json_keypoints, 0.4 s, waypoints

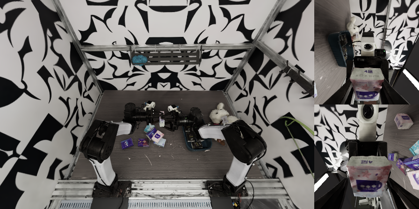R 306 33 196, -3 100 0, 0 0 -100, 81. L 341 39 195, 0 -100 0, 1 0 100, 43. Camera -54 65 801, 63 0 -78, 0 -100 0
{"right": {"points": [309.6, -87.2, 196.0, 306.5, 32.6, 246.6, 306.2, 32.8, 145.8]}, "left": {"points": [341.3, 159.4, 195.3, 341.3, 39.2, 226.2, 340.7, 39.5, 163.1]}}

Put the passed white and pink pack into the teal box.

{"right": {"points": [309.1, -85.2, 194.4, 310.1, 34.7, 243.7, 310.3, 34.8, 145.2]}, "left": {"points": [341.4, 159.0, 194.9, 341.7, 39.0, 221.7, 341.4, 38.9, 168.5]}}
